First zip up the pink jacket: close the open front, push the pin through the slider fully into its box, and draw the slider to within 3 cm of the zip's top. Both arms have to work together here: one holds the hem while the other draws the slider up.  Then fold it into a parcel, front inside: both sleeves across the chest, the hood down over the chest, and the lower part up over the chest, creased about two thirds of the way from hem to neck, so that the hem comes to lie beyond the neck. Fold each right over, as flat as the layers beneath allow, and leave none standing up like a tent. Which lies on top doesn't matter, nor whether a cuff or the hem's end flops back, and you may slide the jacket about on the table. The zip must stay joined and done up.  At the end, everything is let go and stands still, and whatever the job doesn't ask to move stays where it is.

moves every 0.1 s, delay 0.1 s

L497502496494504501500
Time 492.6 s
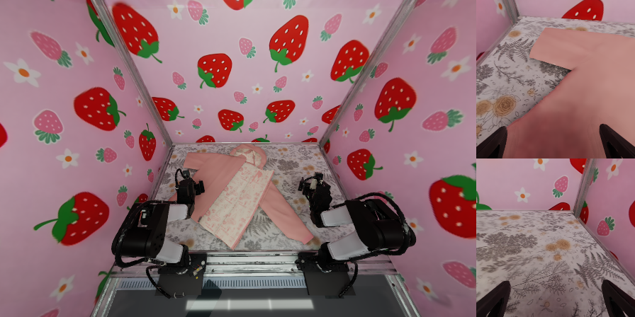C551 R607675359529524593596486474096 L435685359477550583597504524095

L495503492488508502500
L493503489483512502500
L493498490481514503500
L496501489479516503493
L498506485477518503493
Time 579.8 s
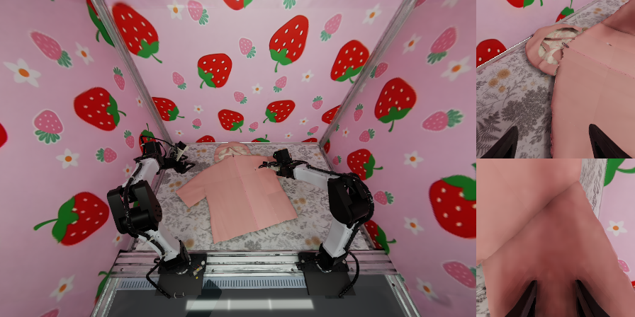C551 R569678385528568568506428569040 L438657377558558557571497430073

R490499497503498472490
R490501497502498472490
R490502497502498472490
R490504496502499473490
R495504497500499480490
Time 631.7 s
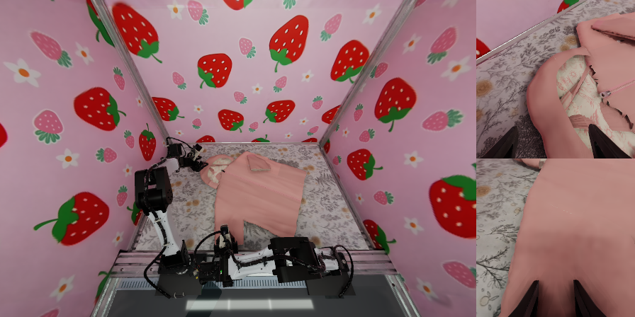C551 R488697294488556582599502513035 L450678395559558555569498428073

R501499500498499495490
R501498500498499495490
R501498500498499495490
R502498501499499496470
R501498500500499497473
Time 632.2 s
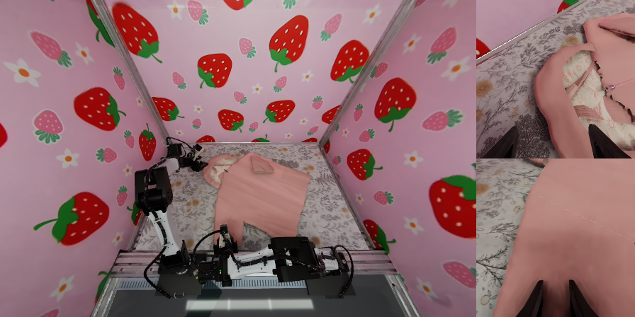C551 R488697294489557581599501513014 L450678395559558555569498428073

R499498500500499497486
R499498500500499497486
R499498500500499497486
R499498500
R499498500
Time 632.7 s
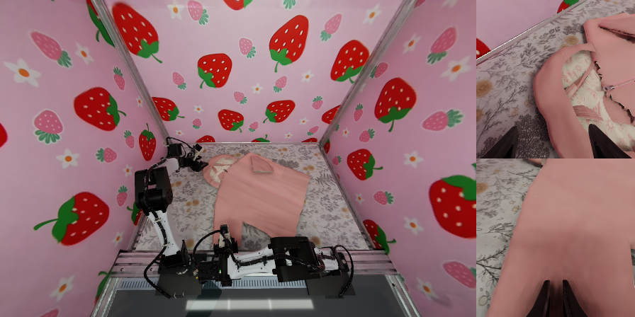C551 R488697294490558581599500512014 L450678395559558555569498428073

R500498500
R500498500
hold
hold
hold
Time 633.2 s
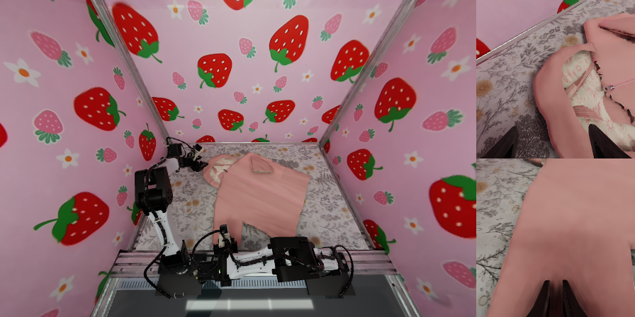C551 R488697294490558581599500512014 L450678395559558555569498428073

hold
hold
hold
hold
hold
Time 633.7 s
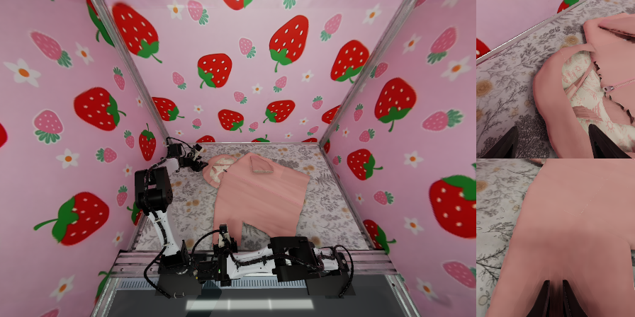C551 R488697294490558581599499513014 L450678395559558555569498428073

hold
hold
R501497501493500504490
R501495502487500507490
R502489503480500511490
R502482504476501514490
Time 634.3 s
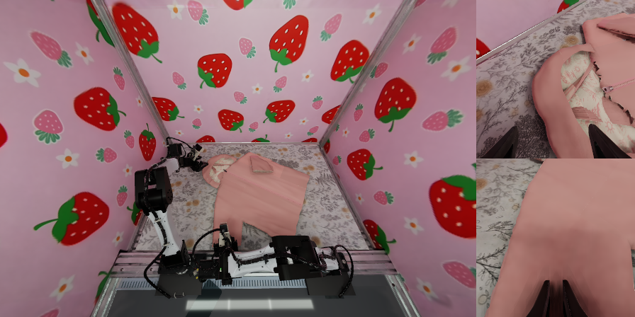C551 R489696295488563577599501514014 L450678395559558555569498428073

R501478505474501515490
R500477505474502516490
R501478505474502517490
R502479505475502517490
R502480506475502517490
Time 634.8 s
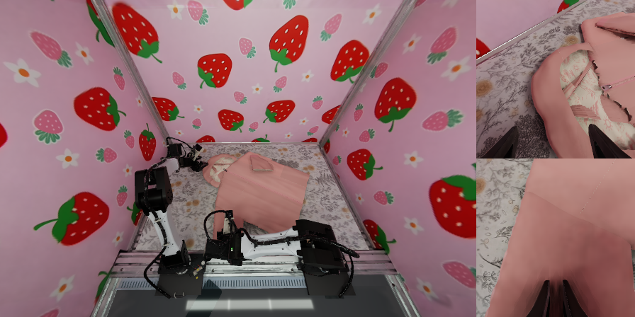C551 R490688298477583551597521510014 L450678395559558555569498428073

R502481507475503516490
R503483508476503516490
R505484508476503516490
R506485509476503516490
R506486509475503515490
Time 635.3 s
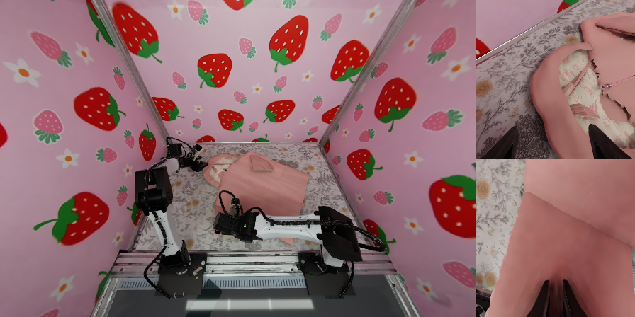C551 R492683302465589528593537501014 L450678395559558555569498428073

R507487510475503514490
R507489511475503514490
R508491511476503514490
R509492511476503514490
R509494511476503513490
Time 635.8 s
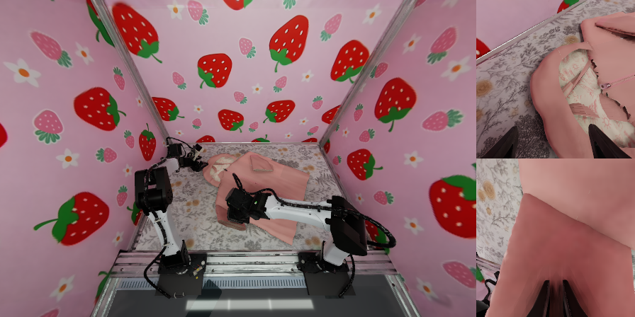C551 R495678308449586498585551485014 L450678395559558555569498428073

R509495511476503513490
R508497512476503512490
R508498512476503512490
R507500513476503511490
R507502513476503511490
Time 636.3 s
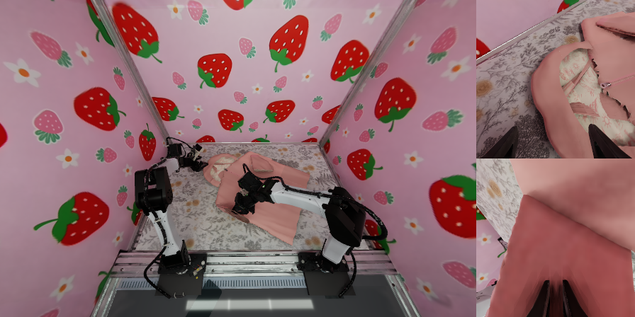C551 R499676314436574477577557470014 L450678395559558555569498428073

R507503513476503510490
R506504513476502510490
R503504508483502506490
R503505507484502505490
R503505508486502504490
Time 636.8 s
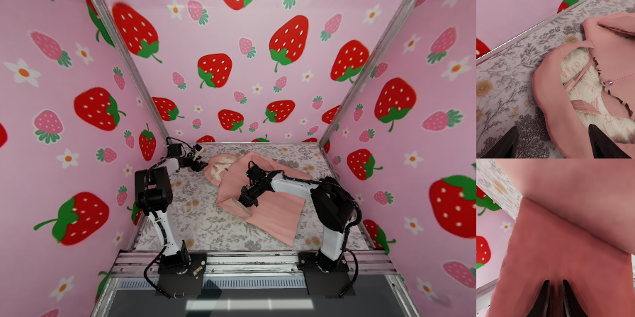C551 R502677320426554460567557453014 L450678395559558555569498428073

R503505509486502504490
R502505506490502502490
R502505505492502501490
R501505505492502501490
R502506507490502502490
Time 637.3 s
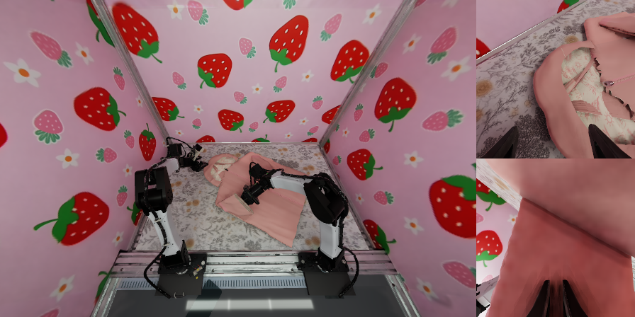C551 R503678322422542453563555445014 L450678395559558555569498428073

R502507509489502502490
R502506507492501501490
R500505505495501499490
R500505503498501498490
R499505503499502498490
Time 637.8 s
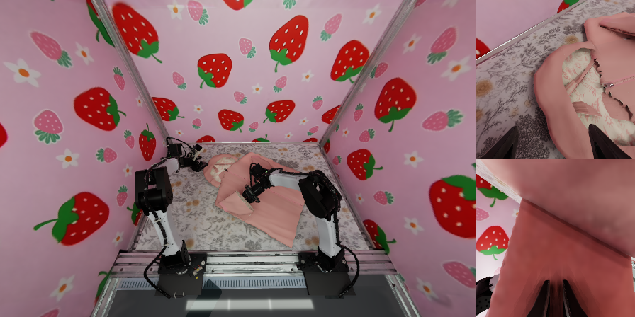C551 R504679323421536450561553441014 L450678395559558555569498428073

R499505503499502498490
R499505503498502498490
R499505502498502497490
R499504502498502498490
R499505502498502498490
R501505505498502498514
R502505506498502498514
R505507512503501495512
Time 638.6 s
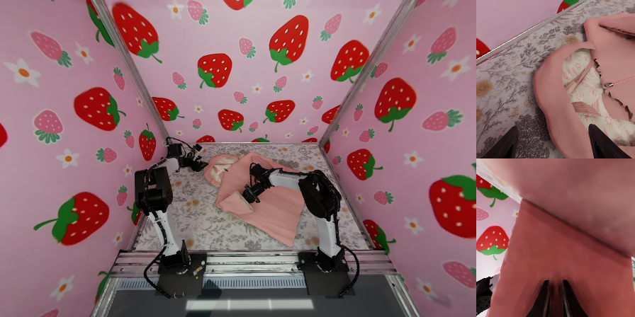C551 R504679324421536450561552441025 L450678395559558555569498428073

R508508518508501493500
R511508522513501491500
R513506524518502489500
R513501525520502489500
R511496524522501489500
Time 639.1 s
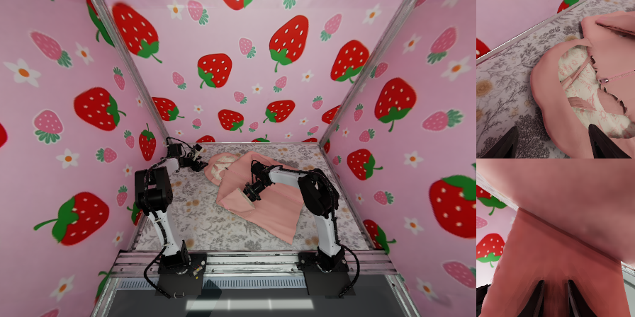C551 R507682329425547454566551445025 L450678395559558555569498428073

R511491525524500489500
R511488527525500489500
R513480530527500490500
R513471532527501491500
R513463533528500492500
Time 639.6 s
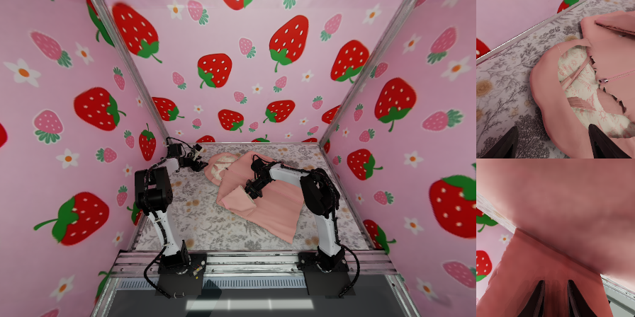C551 R511684335434566464575551457025 L450678395559558555569498428073

R513459534528500492500
R513459534528500492500
R514461532527501492500
R511467525522501494500
R508471518517501497500
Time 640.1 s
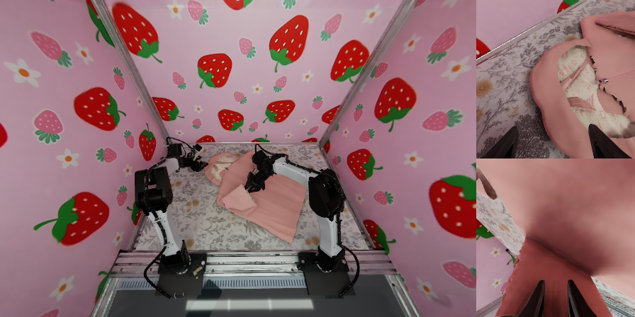C551 R515678343442579478581550469025 L450678395559558555569498428073

R504474514513501500500
R502474512511501501500
R501473512511501502500
R500472512510501503500
R499474511510501503500
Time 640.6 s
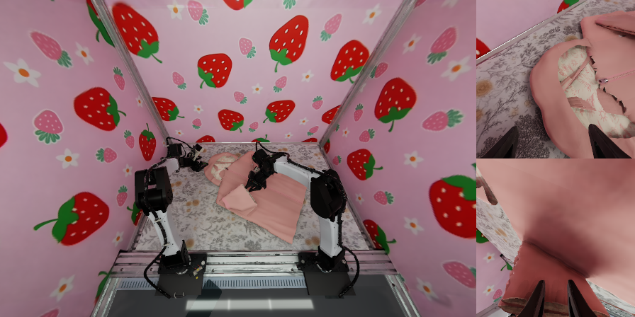C551 R516675345444581482582551472025 L450678395559558555569498428073

R498480509507501503500
R499491505504501502500
R499500503
R499504502
R499504501
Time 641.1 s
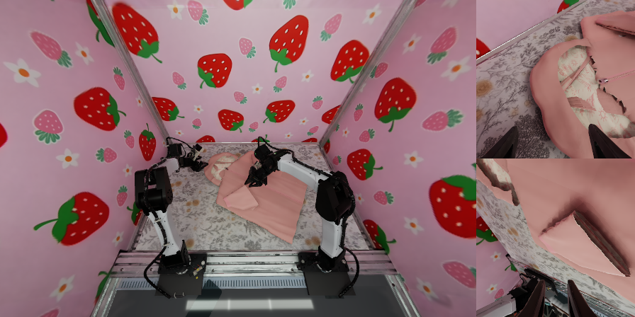C551 R515670347442580487580554475025 L450678395559558555569498428073

R500504499
R500505499
R500505498
R501505498
R501504498
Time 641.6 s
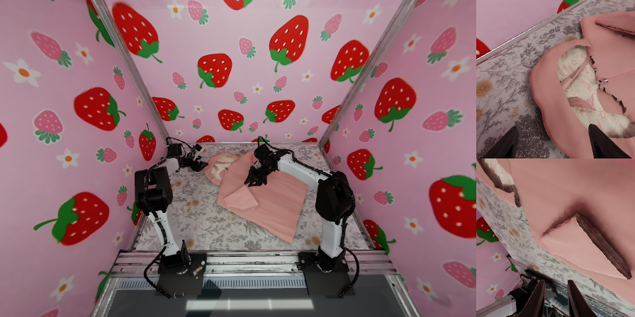C551 R515671347441580488580555475025 L450678395559558555569498428073

R501503498
R500503498
R500503498
hold
hold
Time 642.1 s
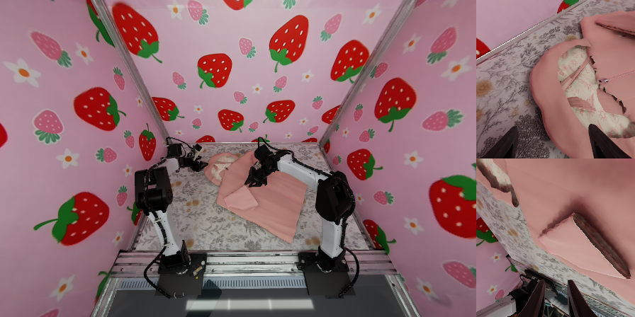C551 R517672347442581488580554474025 L450678395559558555569498428073

hold
R514504504502499497500
R528507508505498493500
R540509512508497491500
R547509512510496489500
R548506511511494489500
R545501510512493489500
R545498511513493489500
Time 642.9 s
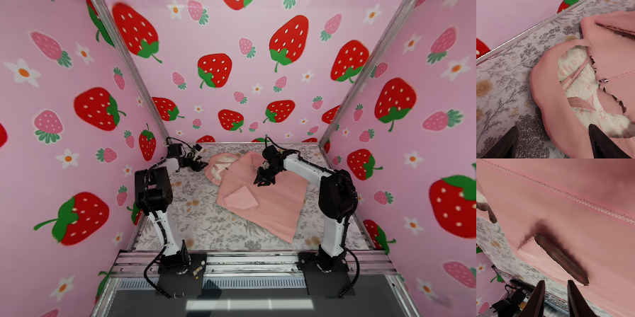C551 R532677352451587493586546478025 L450678395559558555569498428073

R546499510513493488500
R546501509513493488500
R547502510513493488500
R546502512513493488500
R545501515514493489500
